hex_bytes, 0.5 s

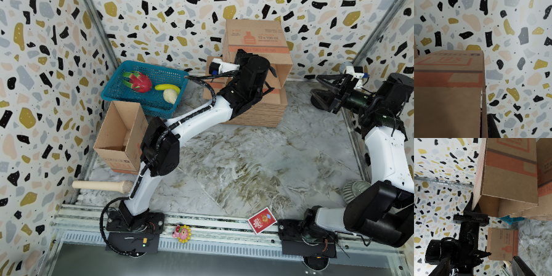R 341 498 488, -79 7 62, 15 98 9, 60. L 116 493 630, -11 1 99, 3 -100 2, 2. Camera 859, 1 86 52, 100 -1 0

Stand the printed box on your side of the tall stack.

8137BD7CC8267E38785B58A58CD7087EF4C9803FFF
